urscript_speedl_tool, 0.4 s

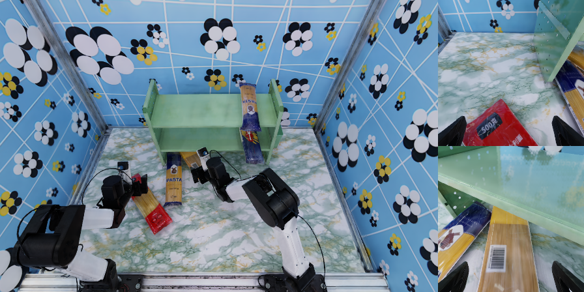R -79 817 571, -49 41 77, 85 0 53, 92. L -354 802 497, 0 43 90, 100 -2 1, 93. Camera 886, 0 77 64, 100 0 0

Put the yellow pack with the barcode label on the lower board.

speedl(in_tool([-0.002, 0.000, -0.001, 0.01, -0.01, 0.01]), a=5) # right
rq_move(0) # right
speedl(in_tool([0.000, 0.000, 0.000, 0.00, 0.00, 0.00]), a=5) # left
rq_move(0) # left
